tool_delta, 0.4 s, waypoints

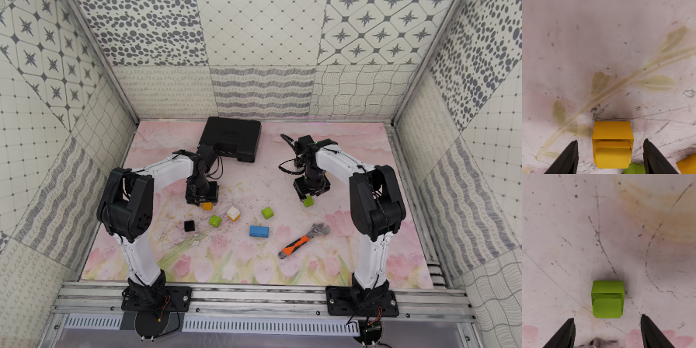R 151 847 490, 0 100 -1, 94 0 34, 58. L -216 871 481, 0 100 0, 100 0 3, 57. Camera 898, -2 82 57, 100 2 0

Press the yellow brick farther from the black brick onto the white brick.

R500500500500500500499 L499500508502497501501
